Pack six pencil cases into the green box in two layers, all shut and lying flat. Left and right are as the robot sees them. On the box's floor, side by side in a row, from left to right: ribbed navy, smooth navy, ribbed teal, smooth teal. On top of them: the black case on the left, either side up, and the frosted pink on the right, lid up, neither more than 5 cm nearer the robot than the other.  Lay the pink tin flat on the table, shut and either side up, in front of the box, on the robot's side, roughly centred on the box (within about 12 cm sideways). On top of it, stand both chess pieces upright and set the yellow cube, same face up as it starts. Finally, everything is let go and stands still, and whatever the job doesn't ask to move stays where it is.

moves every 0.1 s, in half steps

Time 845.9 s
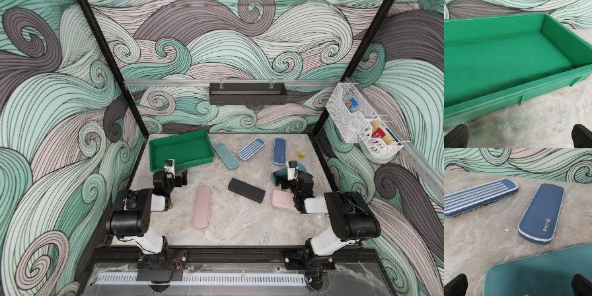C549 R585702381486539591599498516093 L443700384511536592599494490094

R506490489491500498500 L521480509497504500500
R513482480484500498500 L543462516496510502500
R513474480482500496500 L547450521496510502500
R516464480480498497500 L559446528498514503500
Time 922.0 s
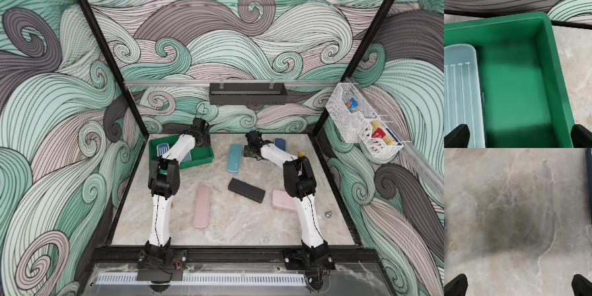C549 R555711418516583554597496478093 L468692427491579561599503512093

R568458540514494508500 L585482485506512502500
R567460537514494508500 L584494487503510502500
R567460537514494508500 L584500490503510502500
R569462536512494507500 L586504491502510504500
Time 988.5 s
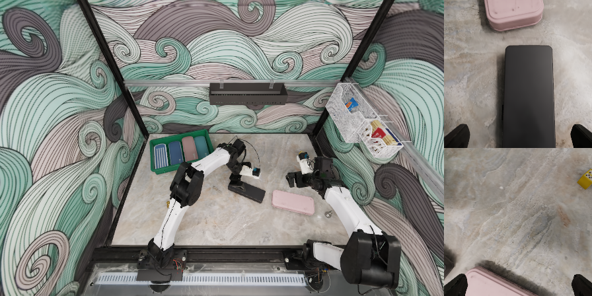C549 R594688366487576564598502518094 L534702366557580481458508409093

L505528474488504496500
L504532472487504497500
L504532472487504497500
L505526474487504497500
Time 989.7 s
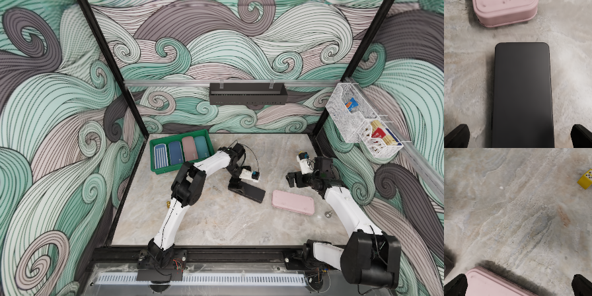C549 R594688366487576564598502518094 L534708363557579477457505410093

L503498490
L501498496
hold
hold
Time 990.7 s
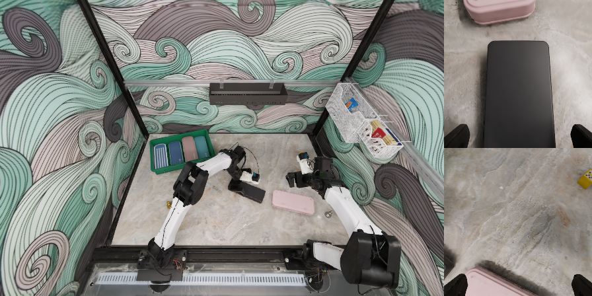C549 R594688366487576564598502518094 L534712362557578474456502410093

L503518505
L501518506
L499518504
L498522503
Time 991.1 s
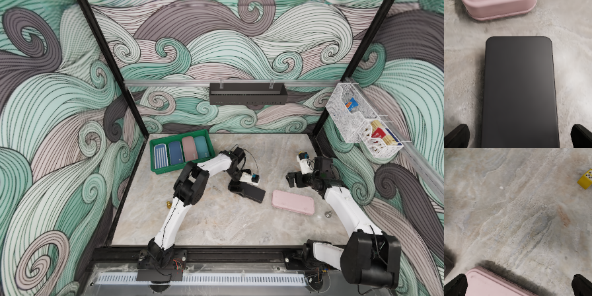C549 R594688366487576564598502518094 L534715362557578474456502410093

L496522502
L498520503
L498514506
L499508507
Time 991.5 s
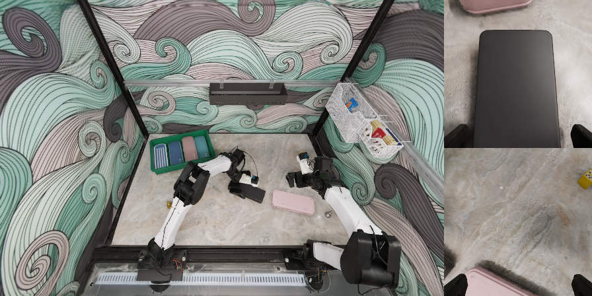C549 R594688366487576564598502518094 L534717362557578474456502410093

L499506507
L499506504
L499506504
L498506503
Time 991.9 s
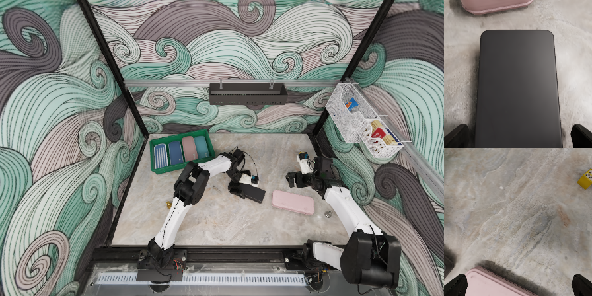C549 R594688366487576564598502518094 L534717362558577474456503410093

L498504503
hold
hold
hold
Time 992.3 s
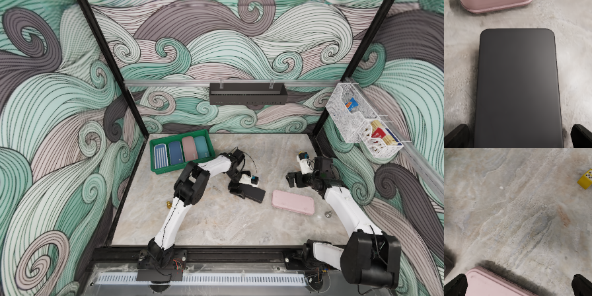C549 R594688366487576564598502518094 L534718362558577474456503410093

hold
hold
L499500502502500501460
L499500502502500501460
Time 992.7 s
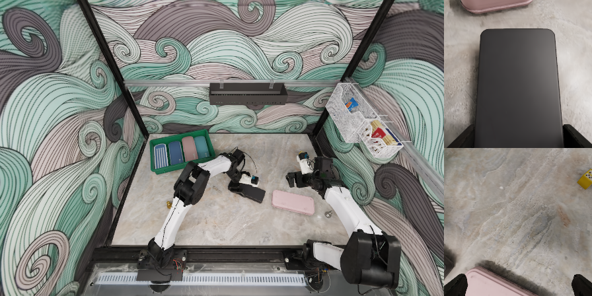C549 R594688366487576564598502518094 L534718362558577474456503410072

L499500502502500501460
L499500502502500501460
L499500502502500501460
L500500500502500501460
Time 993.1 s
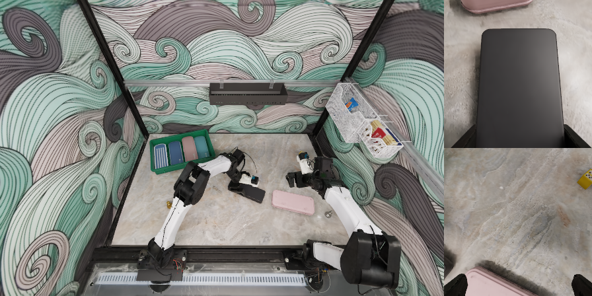C549 R594688366487576564598502518094 L534718362558577474456503410069

R499504494500490500500 L497470500
R500508490497480500500 L496440499499500502490
R499508489497480500500 L497438500
R492514484497474500500 L490414510501494498490
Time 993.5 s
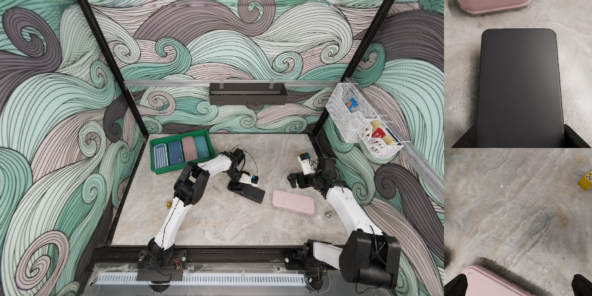C549 R595688366484575564597501523094 L534716361556578473456500410069

R486516482496468502500 L482396519504486495490
R487520477496462502500 L473376525505480497490
R487526472493456502500 L458370541508468493490
R483528469493452502500 L445380548508460493490
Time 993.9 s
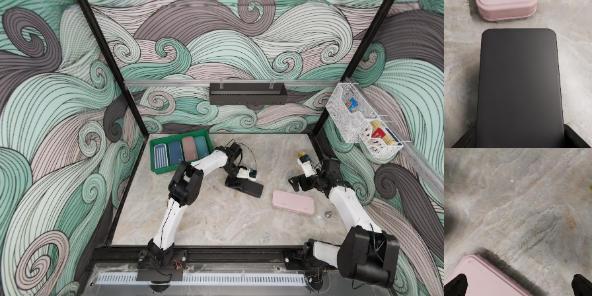C549 R596690364475576560593501537094 L529705364558578478464500407069

R481522472493456502500 L450410542505462497490
R478518473495452503500 L443436544502458497490
R479514471498448503500 L442452548504454498490
R482508478498458503500 L456460537505464497490
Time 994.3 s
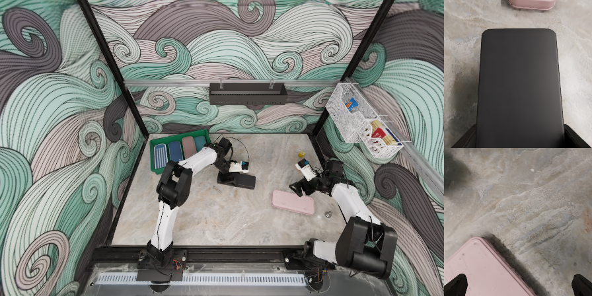C549 R596693361464578552584503554094 L519700369560579488483498401069

R481510472498456503500 L451452550509458495490
R479510468496450505500 L447446558512454491490
R481508475496460505500 L459450546511464493490
R482512471495458506500 L451448556512460494490
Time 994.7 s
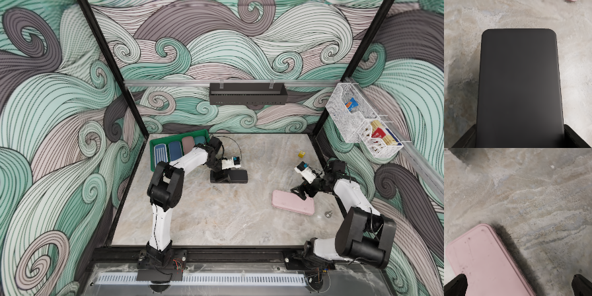C549 R595695359456578544573502568094 L511699374561579499502498400069

R479512466495452506500 L448448561513456493490
R481508470495460506500 L460454545512464494490
R481512465495458506500 L451450553512458494490
R480512461494454508500 L445448561515454494490
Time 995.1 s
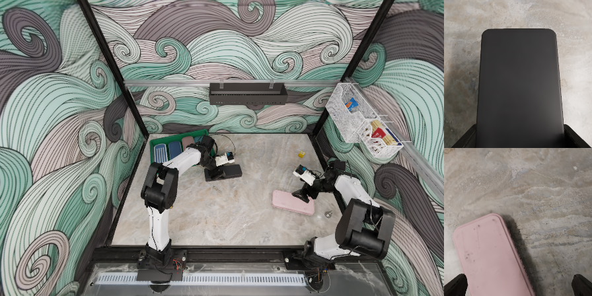C549 R595697357450579535559502581094 L503698379559580510520498402069

R482510468494464508500 L457452548514464495490
R481514465493462509500 L447450555514458495490
R481518460493458509500 L442448561514454495490
R483514466493468509500 L455452548514464495490
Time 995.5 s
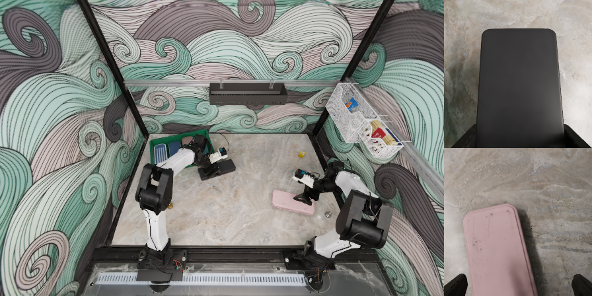C549 R594700355446580525545502589094 L496698384556580520536498407069

R483524464491466508500 L444450555514458495490
R480534461491462508500 L440448560516454495490
R483528466491470508500 L453450550516462495490
R485544471491478508500 L443446557516458495490
